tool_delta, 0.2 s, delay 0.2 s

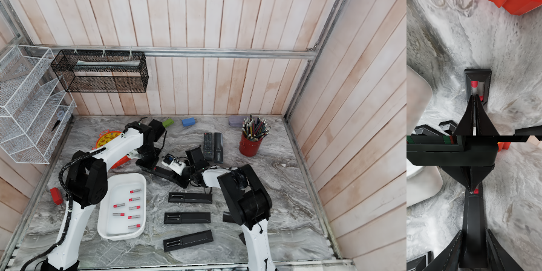R -104 860 490, -71 64 29, 37 -1 93, 40. L -194 852 519, 1 100 1, 38 -1 93, 3. Camera 879, 3 77 64, 100 -3 0

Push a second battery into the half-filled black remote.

R500500500500500500520 L500505474493500500499
